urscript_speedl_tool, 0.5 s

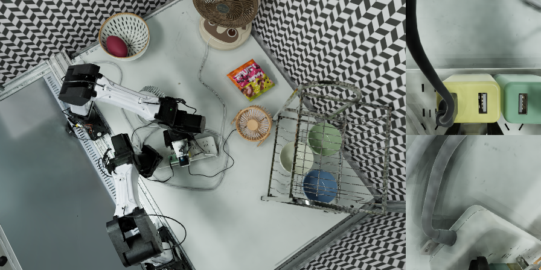R -160 1046 123, 43 88 23, 43 -42 80, 0. L -71 1022 158, 12 92 -38, -97 3 -23, 21. Camera 1089, 0 98 20, 100 0 0

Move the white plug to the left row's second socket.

speedl(in_tool([0.000, 0.000, 0.000, 0.00, 0.00, 0.00]), a=5) # right
rq_move(255) # right
speedl(in_tool([-0.001, -0.007, 0.000, 0.02, -0.01, -0.01]), a=5) # left
rq_move(226) # left
